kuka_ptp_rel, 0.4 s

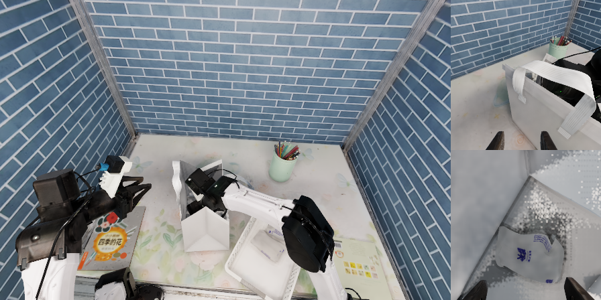R joints 57 122 100 -45 0 15, 279 113 86, 20 32 -93, 66 -74 -11, 71. L joints 22 40 58 -51 52 27, 219 250 333, 76 -54 -35, -58 -82 1, 33. Camera -82 6 816, 68 4 -73, 8 -100 1

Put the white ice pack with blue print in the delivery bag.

R: PTP_REL {A1 0.10, A2 -2.57, A3 0.29, A4 1.08, A5 2.59, A6 5.03}
R: GRIP(56.9)
L: GRIP(33.5)
